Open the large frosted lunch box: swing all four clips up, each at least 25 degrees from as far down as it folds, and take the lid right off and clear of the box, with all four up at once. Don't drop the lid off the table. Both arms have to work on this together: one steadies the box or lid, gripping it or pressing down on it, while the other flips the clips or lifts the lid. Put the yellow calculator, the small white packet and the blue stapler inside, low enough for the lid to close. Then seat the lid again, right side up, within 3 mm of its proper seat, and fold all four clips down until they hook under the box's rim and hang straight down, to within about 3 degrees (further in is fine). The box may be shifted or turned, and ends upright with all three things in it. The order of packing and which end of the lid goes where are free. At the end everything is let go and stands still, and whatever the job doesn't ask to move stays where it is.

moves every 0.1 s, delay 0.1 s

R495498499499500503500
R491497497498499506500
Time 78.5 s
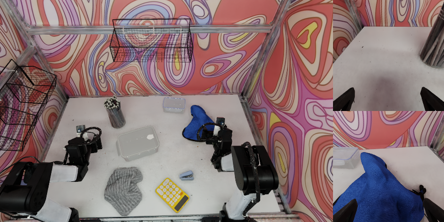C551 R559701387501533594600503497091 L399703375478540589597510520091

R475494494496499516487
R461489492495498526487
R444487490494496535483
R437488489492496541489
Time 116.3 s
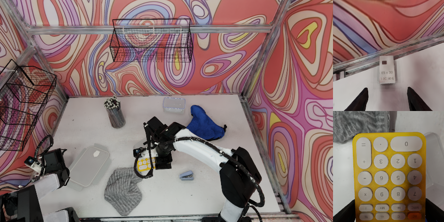C551 R487693348477597510475484596088 L358712332425560526534501594053

R497499548492463490490
R499505533491467491490
R499508521490471493490
R500509505491479495490
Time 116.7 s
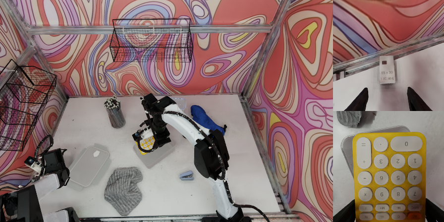C551 R486693368485599503448489585088 L358712332425560526534501594053

R499509498492485497490
R500506491493490499490
R499503491494493500490
R498502493495495501490
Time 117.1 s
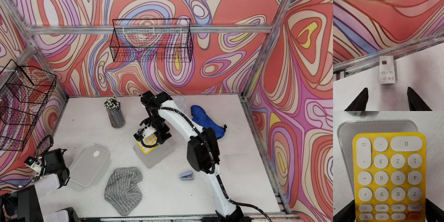C551 R486695369488599499440494579088 L358712332425560526534501594053

R497502494496496502490
R496502495496497502490
R496503495496497502490
R496503495496498502490
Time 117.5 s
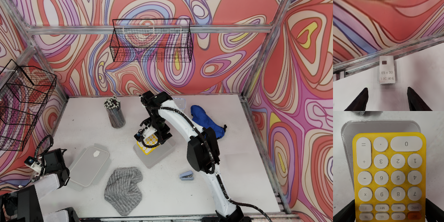C551 R486695368488599497438495578088 L358712332425560526534501594053

R497502496497499501490
R498500497
R499499499
hold
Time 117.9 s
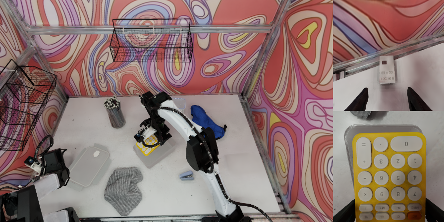C551 R485696367487599495437496578088 L358712332425560526534501594053

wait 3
L498501502501500500500
L495502504502499501500
L488506507
L483511509502498501500
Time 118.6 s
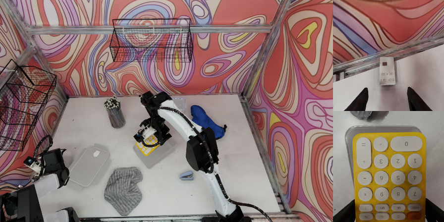C551 R485696367487599495437496578088 L356712333424560526533500595053

L481513510
L481512513502500501500
R499500501 L483511513503501501500
R499500501501500501490 L485512512503501501500
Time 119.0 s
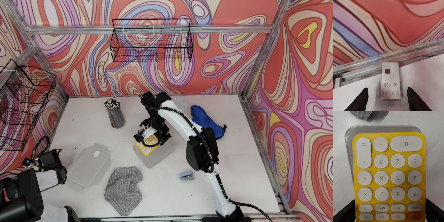C551 R485696367487599495437496578088 L350717333423560522529502596053

R498506503 L488513510
R497513504502500502490 L490513509501502500500
R498525504 L493510507
R499533505502499502490 L496508506
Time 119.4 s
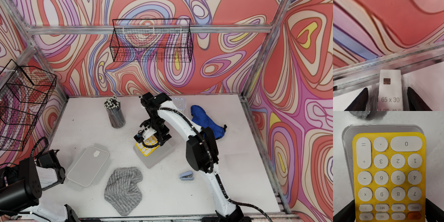C551 R486701367488599493437498578088 L346722335423560522528501596053

R498531506504499503490 L499506504501502500496
R497527508505499504490 L501506502
R498521508506499504490 L501505501499501499482
R498516508505499504490 L501505500499501499484
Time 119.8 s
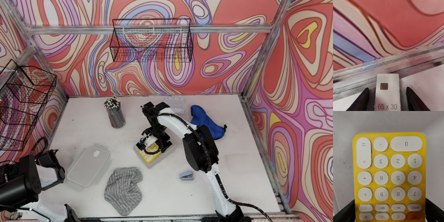C551 R487714366490599491437501578088 L346722336423559523529500596043

R498508507505500504490 L502506500499501499476
R498503507504500504490 L502507499499501499484
R499499505504500503490 L502506499498501499479
R499496504503500503490 L503506498498501498479
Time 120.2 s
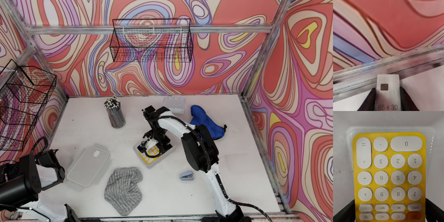C551 R487719366489599492437499578088 L345721336422558524529500596031

R500494502502499502514 L503506497498501498479
R500492502502499502505 L503506496497501498490
R500492502502499502500 L505503495497501497490
R500492502502500502500 L506500494497500497490
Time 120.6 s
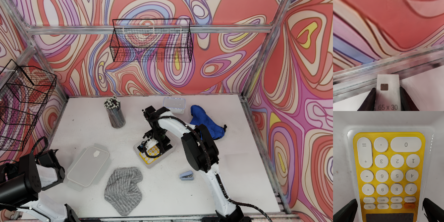C551 R487719366489599492437499578090 L345721336422558524529500596031

R500491502 L507494494497500498490
R500489501 L508488494497500498490
R500487501502500502491 L506486496499500499490
R501485501502499501491 L503484499
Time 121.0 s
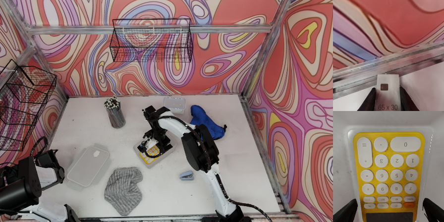C551 R487718367488599493437498578088 L347721334425562521530503595031

R500486500501499501490 L501485503503499502490
R500486500501500501495 L500487505504499502490
R500487501 L498486506505499503490
R500488501 L497485506505499503490
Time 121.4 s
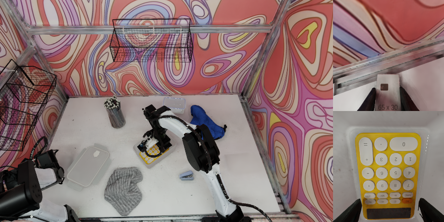C551 R487717367488599493437497577078 L348721333426564521530505595031

R500489501 L497485507506499504490
R500489501 L497485507506499504490
R500489501 L497487506505499503490
R500490501 L496490504504498503490
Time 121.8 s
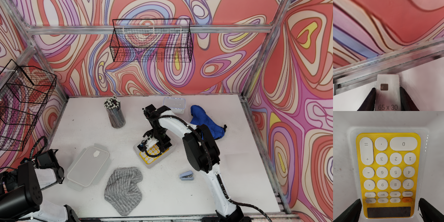C551 R487716367487599494437497577078 L348719334425562522531503595031

R499493500 L496493503503498502490
R500498500 L497495502
L498497501
R500503499 L499498500
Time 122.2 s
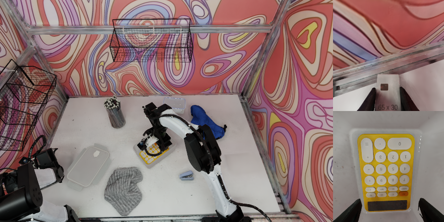C551 R487713367486599495437496577078 L348718335424561523530500596031

R500502499
R500502500
R500502500
R500502500
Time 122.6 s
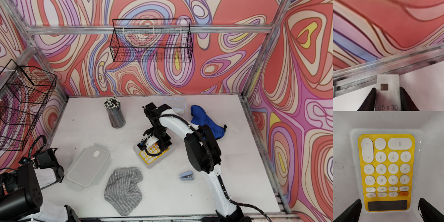C551 R487713367486599495437496578078 L348717335424561523529501596031

R500502500
R500502500
R500502500
R501498498499500499500 L504496500499502501490
R502493496 L509491500498504502490
R503482495498499498500 L525483503498512504490
R504472494498499498500 L540481502497518506490
R501460498500500500500 L557484503495526506490
